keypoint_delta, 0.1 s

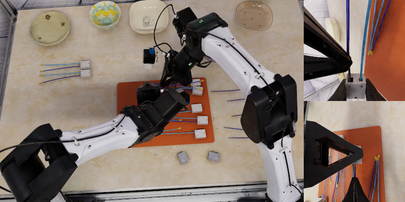R 10 744 355, -55 80 -25, -7 25 96, 1. L -40 761 342, -10 57 82, 4 82 -57, 24. Camera 853, -3 93 37, 100 4 0

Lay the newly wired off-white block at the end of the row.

R488499500493496503492493494 L507498500513480515514520487
